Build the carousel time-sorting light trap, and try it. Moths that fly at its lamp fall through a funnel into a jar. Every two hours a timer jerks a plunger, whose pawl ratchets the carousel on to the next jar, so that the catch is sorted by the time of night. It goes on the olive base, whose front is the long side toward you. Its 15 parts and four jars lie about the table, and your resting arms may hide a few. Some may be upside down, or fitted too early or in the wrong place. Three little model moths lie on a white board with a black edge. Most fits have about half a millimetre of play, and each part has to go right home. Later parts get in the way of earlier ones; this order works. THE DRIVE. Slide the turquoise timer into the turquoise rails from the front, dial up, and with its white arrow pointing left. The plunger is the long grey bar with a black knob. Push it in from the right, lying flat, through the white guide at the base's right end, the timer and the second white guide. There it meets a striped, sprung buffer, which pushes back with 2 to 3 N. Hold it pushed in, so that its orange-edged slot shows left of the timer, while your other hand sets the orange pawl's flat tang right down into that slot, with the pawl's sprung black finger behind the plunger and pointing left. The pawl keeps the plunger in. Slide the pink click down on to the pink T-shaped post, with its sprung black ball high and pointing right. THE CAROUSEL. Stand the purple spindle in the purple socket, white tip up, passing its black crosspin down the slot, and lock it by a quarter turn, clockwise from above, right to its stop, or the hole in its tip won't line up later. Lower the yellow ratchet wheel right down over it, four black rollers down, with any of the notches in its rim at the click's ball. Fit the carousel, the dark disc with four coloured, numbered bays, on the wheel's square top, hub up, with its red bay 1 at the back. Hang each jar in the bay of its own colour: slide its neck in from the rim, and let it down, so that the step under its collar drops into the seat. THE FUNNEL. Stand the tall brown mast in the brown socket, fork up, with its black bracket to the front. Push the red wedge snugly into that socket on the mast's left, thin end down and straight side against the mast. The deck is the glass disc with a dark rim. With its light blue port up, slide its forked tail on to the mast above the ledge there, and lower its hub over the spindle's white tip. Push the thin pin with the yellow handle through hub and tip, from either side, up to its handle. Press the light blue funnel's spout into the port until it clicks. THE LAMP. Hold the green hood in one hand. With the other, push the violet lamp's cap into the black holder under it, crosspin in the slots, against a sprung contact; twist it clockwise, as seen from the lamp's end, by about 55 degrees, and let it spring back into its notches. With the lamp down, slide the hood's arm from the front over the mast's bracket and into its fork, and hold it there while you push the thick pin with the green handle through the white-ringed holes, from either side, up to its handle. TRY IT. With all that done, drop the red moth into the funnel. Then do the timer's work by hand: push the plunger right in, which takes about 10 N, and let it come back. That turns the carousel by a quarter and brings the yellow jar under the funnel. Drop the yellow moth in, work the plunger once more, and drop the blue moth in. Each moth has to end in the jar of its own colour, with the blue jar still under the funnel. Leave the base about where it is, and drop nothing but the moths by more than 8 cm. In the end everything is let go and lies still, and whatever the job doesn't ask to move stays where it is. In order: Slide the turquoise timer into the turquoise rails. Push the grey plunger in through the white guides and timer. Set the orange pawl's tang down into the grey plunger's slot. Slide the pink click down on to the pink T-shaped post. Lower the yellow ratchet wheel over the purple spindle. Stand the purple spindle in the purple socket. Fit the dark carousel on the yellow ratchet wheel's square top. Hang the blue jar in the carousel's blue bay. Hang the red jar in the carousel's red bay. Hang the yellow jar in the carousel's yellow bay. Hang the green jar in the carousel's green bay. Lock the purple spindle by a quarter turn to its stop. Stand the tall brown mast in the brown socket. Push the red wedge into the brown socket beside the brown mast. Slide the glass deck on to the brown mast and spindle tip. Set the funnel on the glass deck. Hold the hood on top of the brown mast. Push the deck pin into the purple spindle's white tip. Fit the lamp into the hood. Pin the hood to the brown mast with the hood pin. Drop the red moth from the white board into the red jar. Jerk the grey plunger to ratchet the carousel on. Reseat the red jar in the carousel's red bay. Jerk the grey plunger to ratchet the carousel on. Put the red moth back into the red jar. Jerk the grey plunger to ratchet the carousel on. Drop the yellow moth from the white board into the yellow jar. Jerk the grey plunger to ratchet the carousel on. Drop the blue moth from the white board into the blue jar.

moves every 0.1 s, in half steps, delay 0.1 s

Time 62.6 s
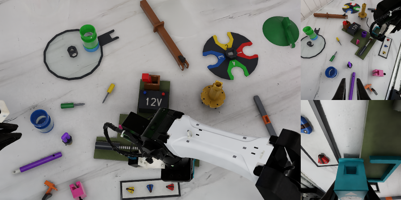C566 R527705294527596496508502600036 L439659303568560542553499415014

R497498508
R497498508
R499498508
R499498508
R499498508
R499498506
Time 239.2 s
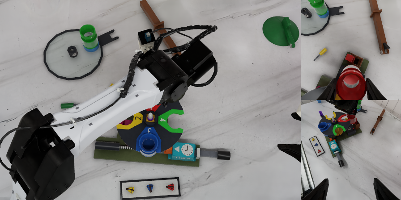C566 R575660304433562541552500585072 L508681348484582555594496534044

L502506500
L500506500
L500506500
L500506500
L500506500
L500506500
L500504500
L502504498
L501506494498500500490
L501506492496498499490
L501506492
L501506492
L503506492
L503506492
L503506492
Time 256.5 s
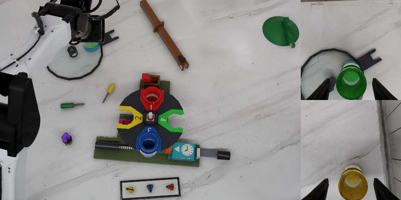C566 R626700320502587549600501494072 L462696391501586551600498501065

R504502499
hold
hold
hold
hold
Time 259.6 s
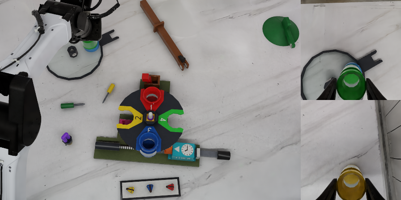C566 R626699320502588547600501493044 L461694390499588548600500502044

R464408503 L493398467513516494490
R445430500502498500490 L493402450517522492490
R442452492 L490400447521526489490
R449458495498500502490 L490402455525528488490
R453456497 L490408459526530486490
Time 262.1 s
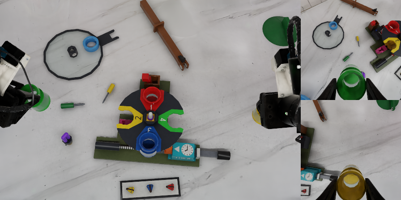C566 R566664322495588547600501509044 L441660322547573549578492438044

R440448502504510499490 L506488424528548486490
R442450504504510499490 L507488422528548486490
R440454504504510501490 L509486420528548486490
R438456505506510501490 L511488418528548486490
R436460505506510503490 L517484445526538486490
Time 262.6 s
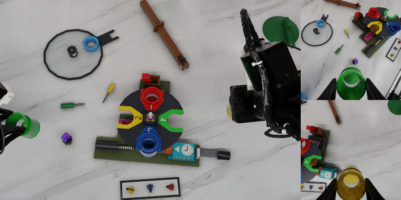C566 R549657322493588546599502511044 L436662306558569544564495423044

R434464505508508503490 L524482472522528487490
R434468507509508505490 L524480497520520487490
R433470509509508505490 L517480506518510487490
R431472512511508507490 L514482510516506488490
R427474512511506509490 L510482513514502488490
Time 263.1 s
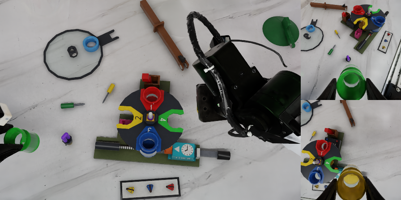C566 R532655322491588547599504513044 L438662301564566539554497416044

R425476513511506509490 L508484513512500488490
R422472517514506510490 L506486511509500491490
R418470522516504512490 L505492509505500493490
R416470522516504514490 L503494506
R416470522516504514490 L501498504
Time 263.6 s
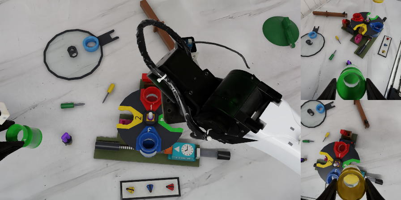C566 R516655321487587548599507515044 L439660302568561542553498415044

R414468522514504514490
R414470520514504514490
R414470520514504514490
R414472520514504514490
R414470520514504514490
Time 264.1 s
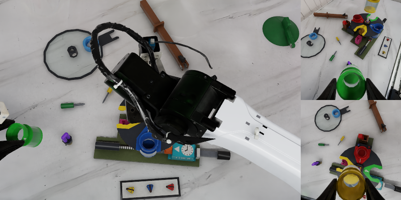C566 R498655322481585550598512517044 L439659302568560542553499415044

R414472520514502514490
R414472518514502512490
R414480518514502510490
R416488518511502509490
R430512516508502503490
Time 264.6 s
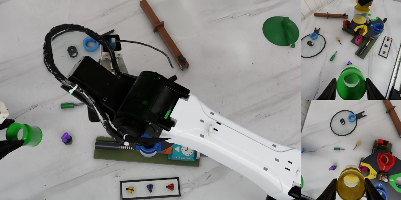C566 R479654323474581552596518520044 L439660303568560542553499415044

R441530514506504497490
R462548514503504490490
R474556514502504486490
R492564513499504482490
R502566512499504480490
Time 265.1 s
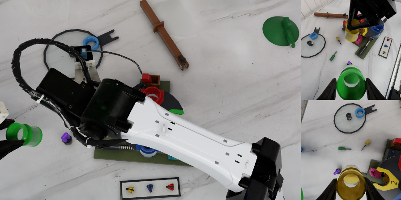C566 R470668323479584549597512521044 L439660303568560542554499416044

R506566511499504480490
R510564511499504480490
R511554509502504484490
R525544509502504486490
R531532508503504490490
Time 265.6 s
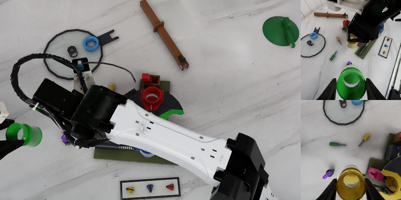C566 R471681323488588546598503520044 L439660302568560542554499416044

R532518510505502495490
R520490515508502501490
R517464518511502507490
R513446520514502512490
R521450517512502510490
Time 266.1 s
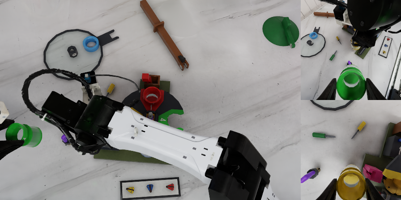C566 R475690321493590543598497520044 L439660302568561542554499416044

R523456519511502509490
R521460521511502507490
R523466521511502505490
R519464522511502505490
R515460520511502505490
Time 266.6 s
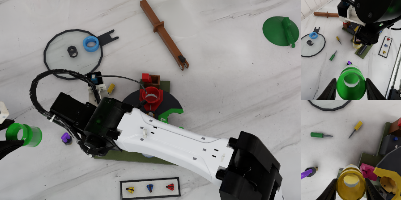C566 R478690321493590544598498520044 L439660302568561542554499416044

R511458521509502505490
R511460521509502505490
R511458521509502505490
R511458519509502505490
R510464517508500503490
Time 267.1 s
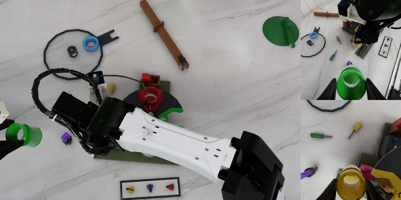C566 R478688322491589545598500520044 L439660302568561542554499416044

R508476513506500501490
R505492507
hold
R500506498
R500506498
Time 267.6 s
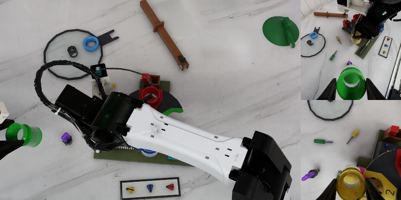C566 R479684324490587548598500520044 L439660302568561542554499416044

R500506498
R500506498
R500506498
R500506498
R500506498
R500506498
R498504498
R498504498
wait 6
R504504497
R507504493502498502490
R509504493
R507494495
R506484497
R506484497
R506484497
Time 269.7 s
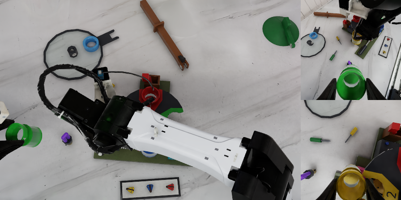C566 R480687323491587548598500520044 L439660302568561542554499416044

R506484497
R508484497
R508484497
R504484499
R502486500
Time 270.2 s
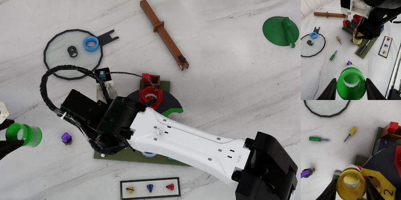C566 R482686323491587548598500520044 L439660302568561542554499416044

R500490500
R500492500
R500492500
R500492502
R500492500
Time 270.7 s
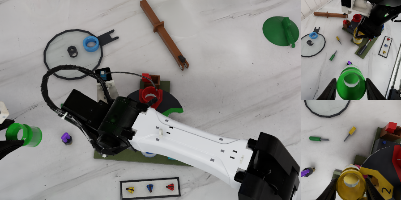C566 R482685323491587548598499520044 L439660302568561542554499416044

R498492502
R504496501
R510498501
R512498500
R512496502
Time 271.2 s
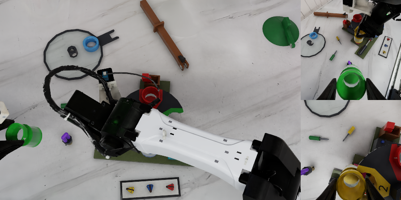C566 R484685322490587548598499521044 L439660302568561542554499416044

R513496506
R515498506
R517500504
R515500504
R514500502
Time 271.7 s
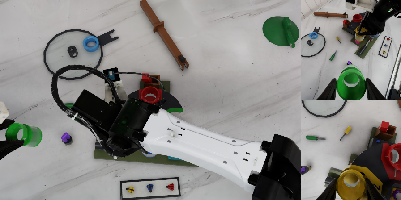C566 R487685322490587549598499521044 L439660302568561542554499416044

R510502503
R510504503
R506508503
R503512504
R499510504
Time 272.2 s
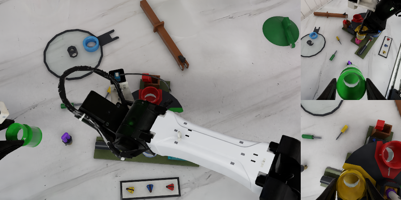C566 R489685322490587549598500521044 L439660302568561542554499416044

R498508502
R498504502
R498504502
R498504502
R498504502
R498504502
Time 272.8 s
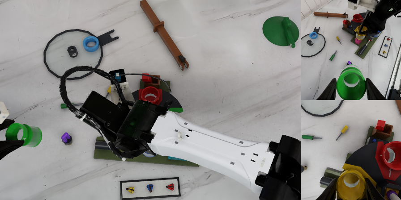C566 R489686322490587549598500521044 L439660302568561542554499416044

R498504500
R498504500
R500504500
hold
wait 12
R500502498500500498517
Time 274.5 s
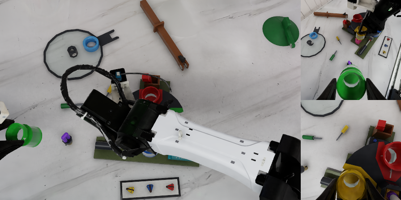C566 R489686323489587548598501521044 L439660302568561542554499416044

R500502500500500498517
R500502498500500498515
hold
hold
hold
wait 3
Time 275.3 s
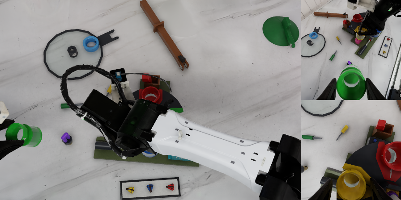C566 R489686322489587548598501521059 L439660302568561542554499416044

hold
hold
hold
R500470502 L529496504500502502490
R502440500 L556492510499504504490
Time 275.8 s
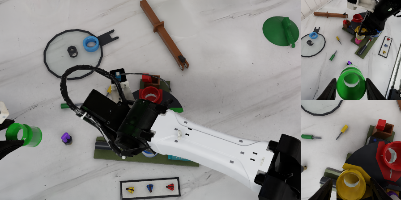C566 R489686322490587548598500521059 L439660303568561541553498415044

R512416496502500502500 L568490513499504506490
R525408488 L561494516497498506490
R540416482 L544504522493492505490
R548404479 L538508525493490505490
R552390479 L536506527495490507490
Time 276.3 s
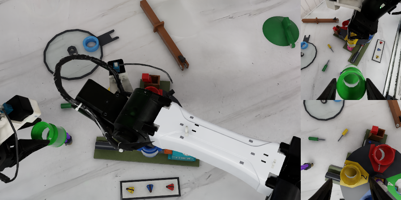C566 R491674322491588547598499521059 L454657302569564534545498411044

R555386476 L538502527499490506490
R550408479 L524502527501490506490
R560420479503496504500 L526500529501490506490
R569428476504494501500 L532500530503492506490
R579424475505490503500 L545496532503494508490
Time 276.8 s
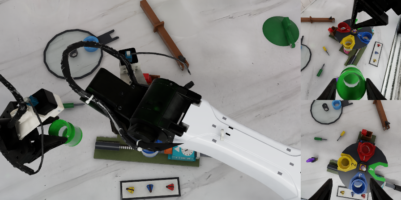C566 R498658318489587548598501522059 L463657303568567529543496410044

R562442479505492503500 L527494533505492505490
R565458477504488501500 L536490539507492505490
R571474476504484501500 L551482543509492507490
R587486472506478503500 L575476544511498507490
R589478473509474509500 L580472549511496507490
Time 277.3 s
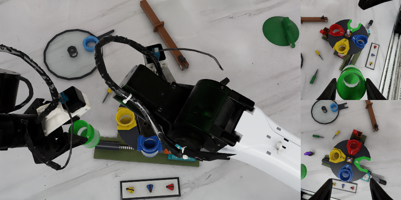C566 R512651314487586549596499528059 L475658304566572522538494408044

R582474476514470514500 L576474554511492507490
R572478480514468516500 L578474554511492505490
R568488480514466514500 L580476553511492505490
R566490479514466514500 L582476551510494503490
R564492479516462514500 L584476551512496502490
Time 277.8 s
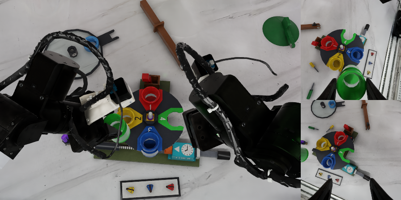C566 R532649309476582551591502540059 L491656307562577517534494406044

R564496479516460514500 L586478549512496502490
R562500481518458514500 L588478548510496503490
R556506482518454514500 L589480546510496501490
R552510483518450514500 L589482544508498501490
R548514483520446515500 L586486540508498503490
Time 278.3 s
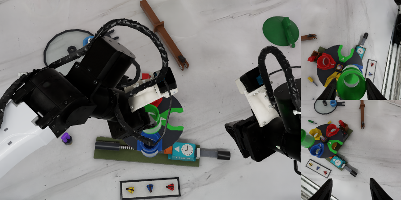C566 R552651307465578552586504551059 L509655312559580515530495405044

R542518484522442515500 L588488538506500503490
R538522481522436515500 L586490534505500505490
R533524475522432515500 L583496533503500506490
R531524473525432517500 L583498531503500506490
R529528474525432517500 L579512529503500508490
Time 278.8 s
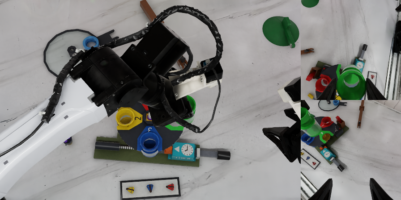C566 R570657307453572550575503566059 L527654317557581511525496403044

R529526474527432518500 L577524528503500508490
R505508475527446516500 L562548524503500508490
R481490478526460514500 L549566521503498506490
R463472481525474509500 L531578520
R468472484519486509500 L525584523506496499490
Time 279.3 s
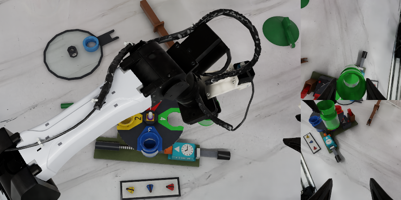C566 R578663306438567540556503583059 L538663318552585507522494403044

R474476489514492510500 L519588524508496497490
R477478491510494511500 L520574525511496492490
R481484495506498511500 L522548527514496488490
R487488496503500508500 L510524529516496486490
R492494497 L502506530516496486490
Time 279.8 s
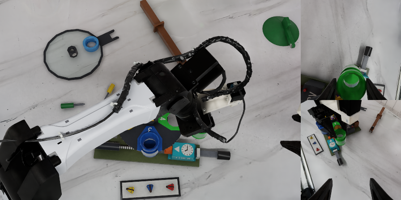C566 R575660305434563541552499585059 L537681317548587504522492403044

R496500499 L494498527516496488490
L496480527516496486490
R500506500 L492470529518496485490
R500506500 L492468529516496486490
R500506500 L489472526516498488490
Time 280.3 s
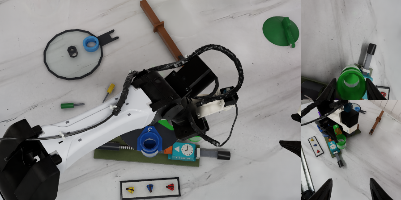C566 R575660304434562542552499585059 L534685317549587505523492403044

R500504500 L489476526514498488490
R502504500 L489480522514498488490
L489480522512500488490
L493476521512500488490
L499474522512500488490
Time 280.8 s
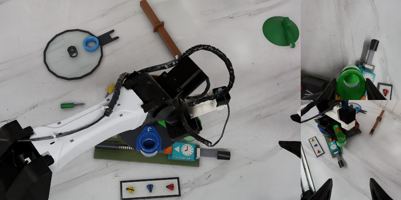C566 R575660304433562541552500585059 L531686318549587505524493403044

L503472520513500490490
L504474518513500490490
L504474518513500490490
L504474518513498490490
L504476518511498490490
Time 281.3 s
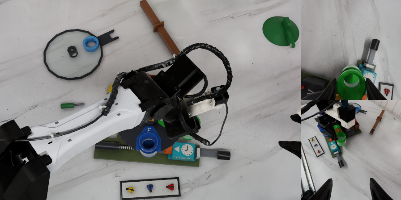C566 R575660304433562541552500585059 L531685318551586507523494403044

L504484516509498493490
L502494512506498497490
L501502504
L498504500
L498504500
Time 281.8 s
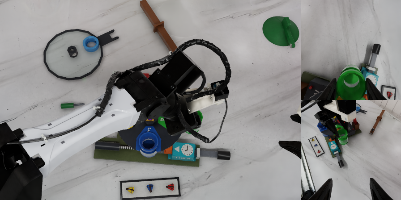C566 R575660304433562541552500585059 L532682320554584511524497403044

L498504498
hold
L500504498
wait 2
L495504495
L491506491500502502490
L493504491
L495494497
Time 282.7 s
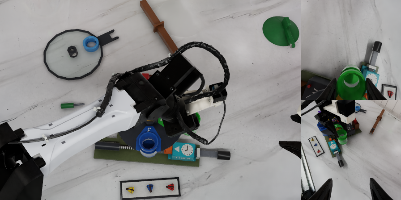C566 R575660304434562541552500585059 L530685319552585510524497403044

L498488498
L498488498
L498492498
L498494500
L498494500
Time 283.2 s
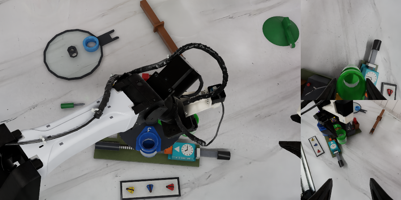C566 R575660304434562541552500585059 L530684319552585510523497403044

L498492500
L498490502
L498490502
L498492502
L496496503
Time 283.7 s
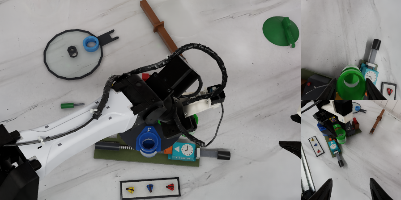C566 R575660304434562541552500585059 L529683319553584511523498403044

L496500503
hold
L498500500
hold
L498500498
L496500499
L494500499
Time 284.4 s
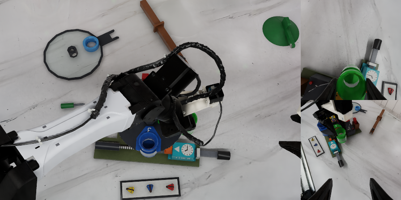C566 R575660304434562541552500585059 L528683319552584511523498403044

L490498499
L486498500
L488498500
L488498500
L488500500
